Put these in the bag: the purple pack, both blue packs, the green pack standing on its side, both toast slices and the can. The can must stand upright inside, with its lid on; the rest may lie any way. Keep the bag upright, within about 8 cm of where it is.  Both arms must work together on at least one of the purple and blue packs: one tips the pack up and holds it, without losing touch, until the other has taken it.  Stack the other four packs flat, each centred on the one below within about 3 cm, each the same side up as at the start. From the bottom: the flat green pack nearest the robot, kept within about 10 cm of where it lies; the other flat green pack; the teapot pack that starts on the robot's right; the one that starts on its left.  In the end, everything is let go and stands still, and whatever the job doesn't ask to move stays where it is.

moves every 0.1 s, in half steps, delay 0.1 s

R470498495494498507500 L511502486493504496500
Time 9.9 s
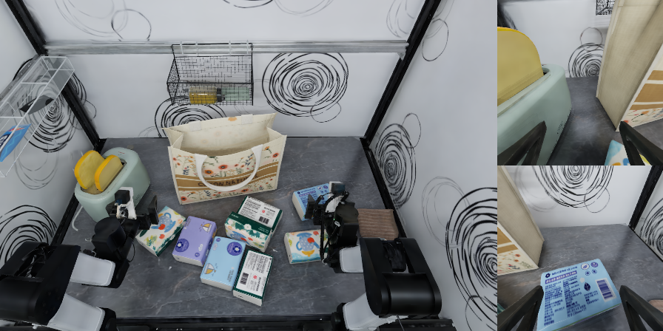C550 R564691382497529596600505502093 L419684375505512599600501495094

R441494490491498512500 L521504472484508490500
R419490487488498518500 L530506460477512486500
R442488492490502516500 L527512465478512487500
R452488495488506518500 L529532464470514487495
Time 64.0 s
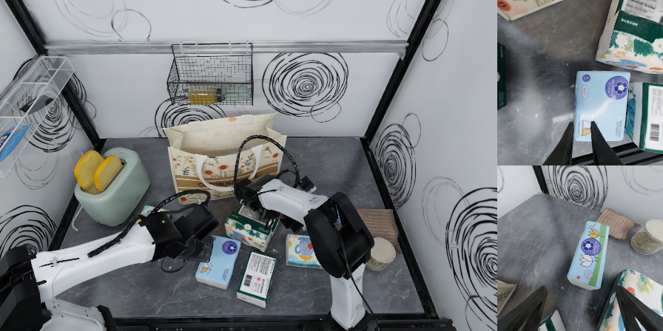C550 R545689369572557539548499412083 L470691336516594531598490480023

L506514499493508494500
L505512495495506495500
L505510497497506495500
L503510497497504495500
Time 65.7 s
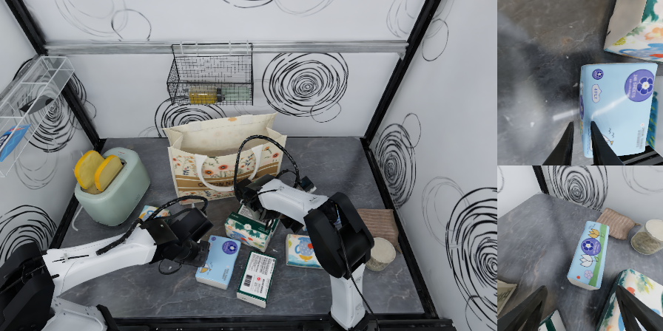C550 R545689369572557539548499412083 L467703335519595527596488476023

L492538490
L484542482
L476538482
L469534484495502505500
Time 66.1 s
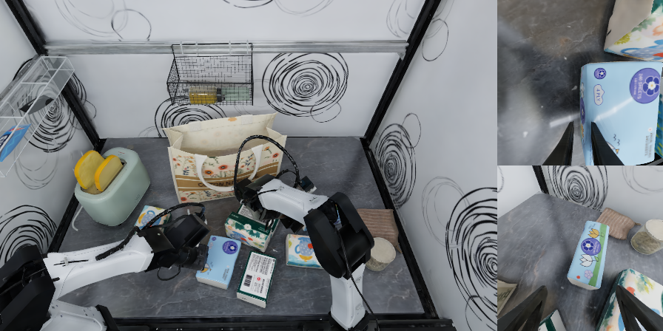C550 R545689369572557539548499412083 L467705335523592531596484476023

L464534485492502508500
L458534486490502508500
L452536487487500501500
L448538486483500494500
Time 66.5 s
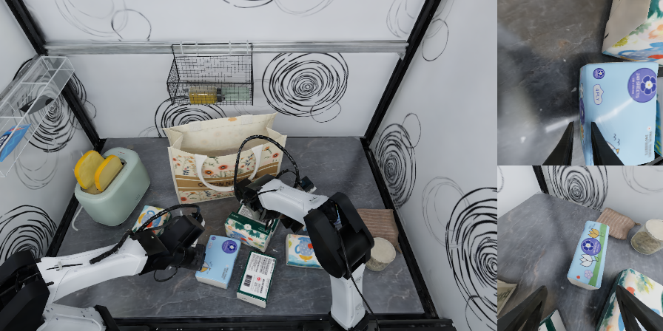C550 R545689369572557539548499412083 L466705336531590532594477474023

L448542484482502490500
L456544477481504485500
L472542473482508490500
L485536468483510492500
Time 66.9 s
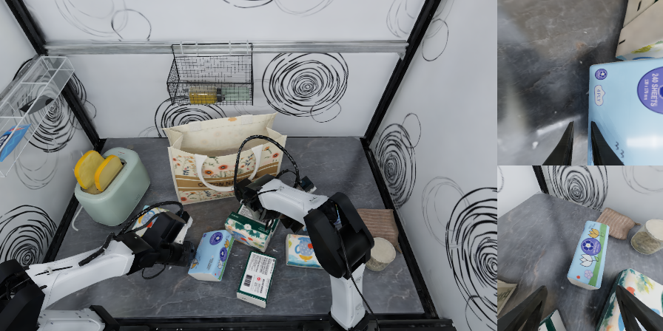C550 R545689369572557539548499412083 L458708338536588530593469479023

L503514480489510493500
L506504493496506493500
L500502500499504496500
L491502502
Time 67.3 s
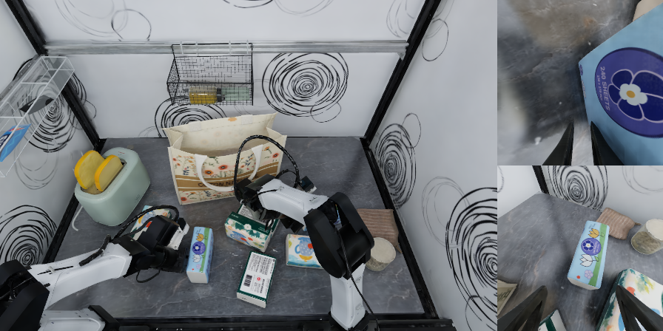C550 R545689369572557539548499412083 L456711334539589524592466478023

L493500503
hold
L490452500507496506500
L477408503515488516500
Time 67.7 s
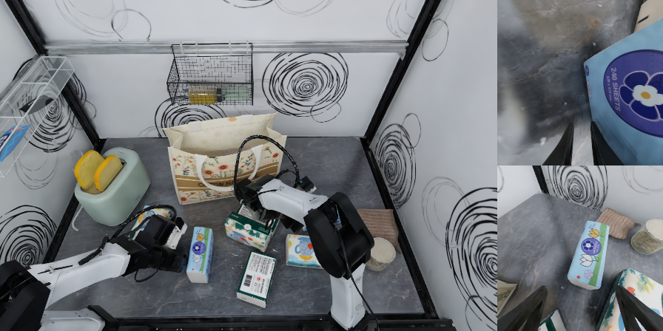C550 R545689369572557539548499412083 L455712335539589523592466479023

L480366491524482522517
L487350478525478526517
L502400449517474531532
L506450442512466536523
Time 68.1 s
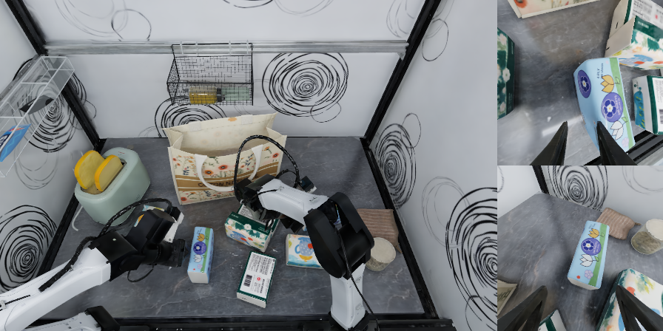C550 R545689369572557539548499412083 L457690334534586538594474476044

L504486448510464535512
L489492477511464525500
L492482492516464518523
L497476495517468514523
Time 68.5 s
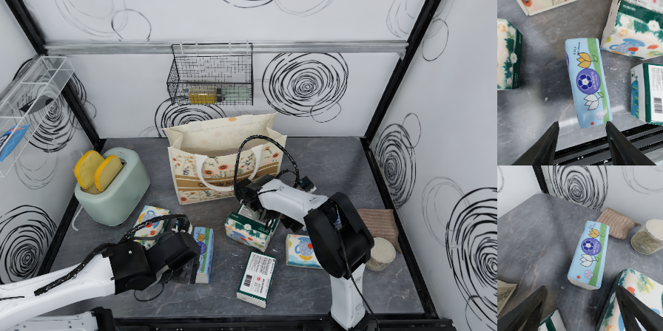C550 R545689369572557539548499412083 L461688324518588543598489482066

L511474488518476512512
L506476491516480510500
L499478496514480510500
L499480498512482509500
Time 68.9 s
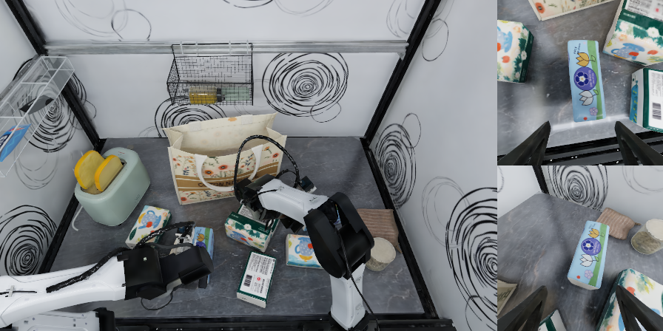C550 R545689369572557539548499412083 L464686322510586549599495489083

L501482496512486509500
L501482494513488507500
L501482494513488507500
L500482498511490507500
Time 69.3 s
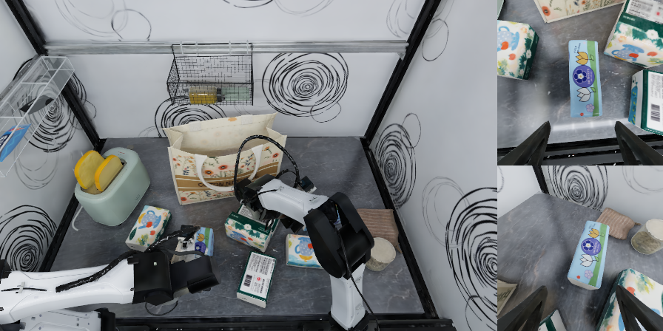C550 R545689369572557539548499412083 L465685320505585553600498494083

L497484503509490506500
L493486504507492504500
L493486504507494504500
L493486503507496504500
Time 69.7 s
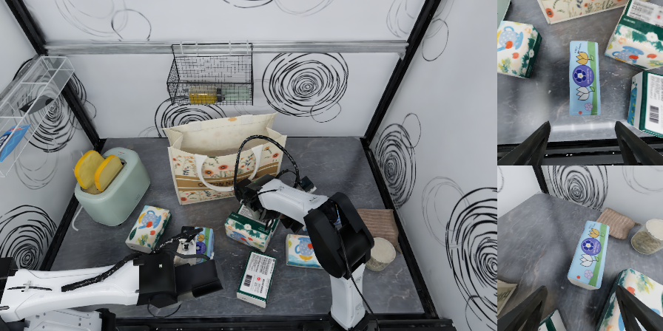C550 R545689369572557539548499412083 L466684320503584554600499496083

L495486503507498504500
L495490503505498503500
L497494503
hold
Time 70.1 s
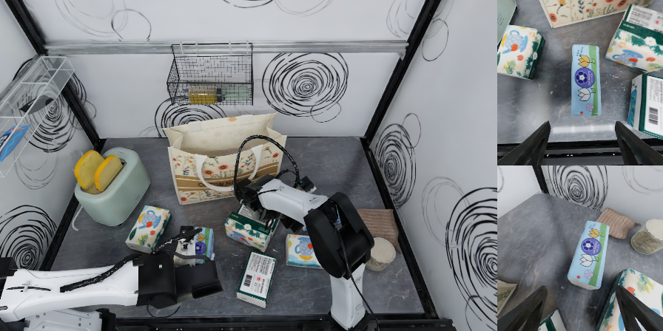C550 R545689369572557539548499412083 L465683320501583556600500498083

hold
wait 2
L508524502
L515548508
L513566515
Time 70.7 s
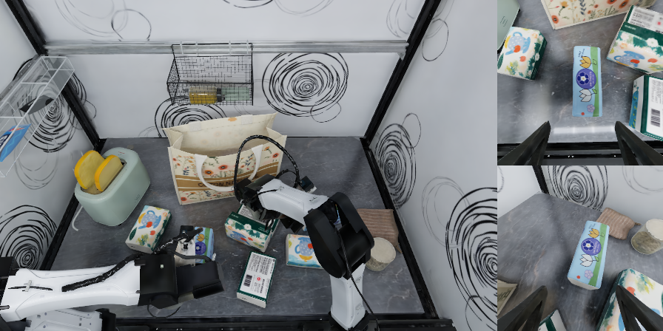C550 R545689369572557539548499412083 L466684321500582557600501498083

L509574523
L508568529
L511566533
L511546523499504496500
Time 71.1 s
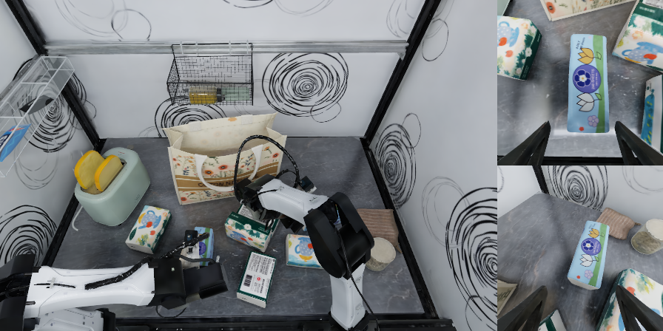C550 R545689369572557539548499412083 L465695324498582557600503499083

L513528513499506496500
L513512505499506496495
L506512501497504497495
L500512500496502499490
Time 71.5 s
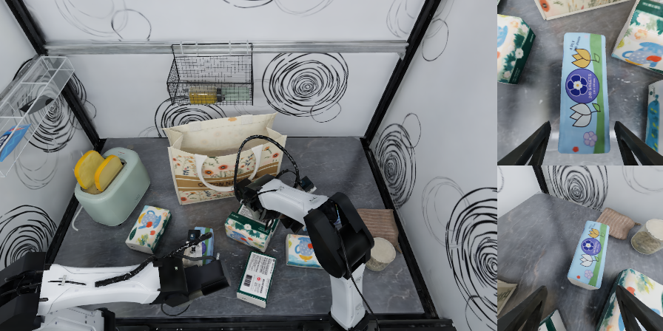C550 R545689369572557539548499412083 L467697325500582558600502498080

L498512500496502499490
L497512497496502499490
L497510497498502500490
L500504498498502500490
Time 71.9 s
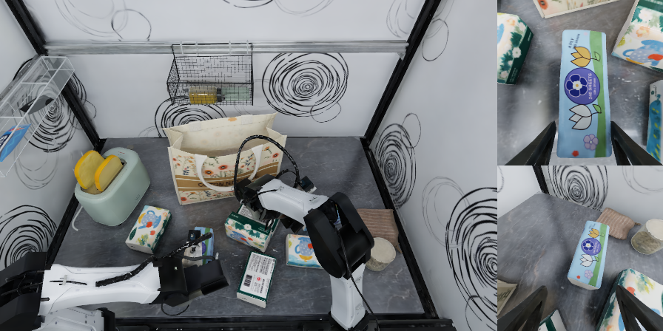C550 R545689369572557539548499412083 L467698325500582557600502497067

L502498500499500498490
L500498500500500500490
L500498500500500500490
L500496500500500500490
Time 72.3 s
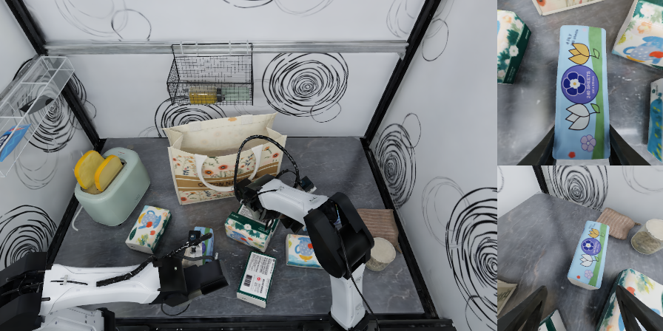C550 R545689369572557539548499412083 L467699325501583556600501497053

L500496500500500500490
L500496500500500500490
L500496500500500500490
L500496500500500500495
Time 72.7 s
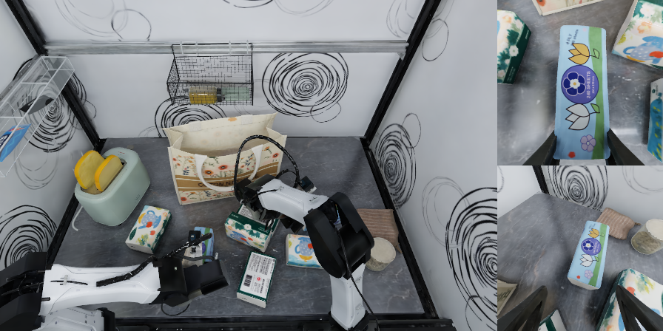C550 R545689369572557539548499412083 L467699325501583556600501497047

L500496500500500500495
L500468498500500500495
L499440494500500500505
L502396490
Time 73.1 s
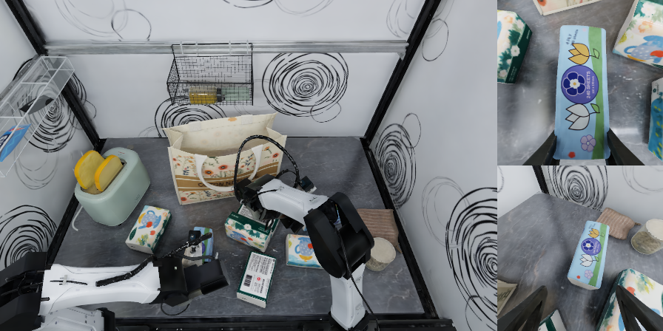C550 R545689369572557539548499412083 L466698325500583555600502497047

L501366488
L494362492512510509500
L482374498520522519500
L471384510528530531500
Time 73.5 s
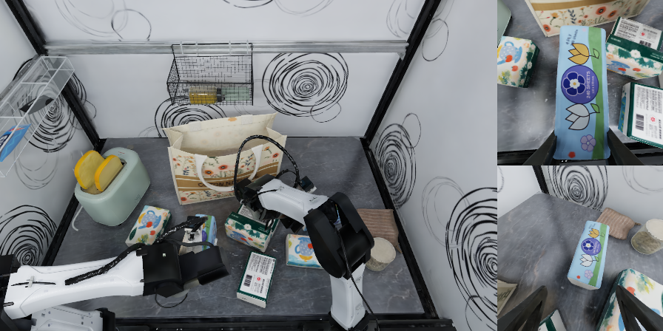C550 R545689369572557539548499412083 L470677324505582557600499494047

L470378524532536536500
L478364534537538535500
L483358537539540534500
L486358544539540536500
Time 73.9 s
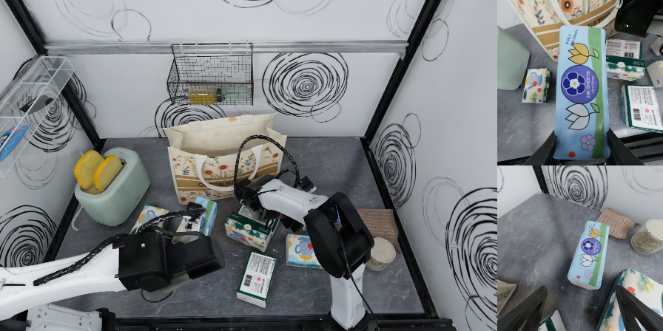C550 R545689369572557539548499412083 L468659327506576565596513477047

L489360547539540536500
L494366560538540538500
L503374573536540539500
L518390590533540543500
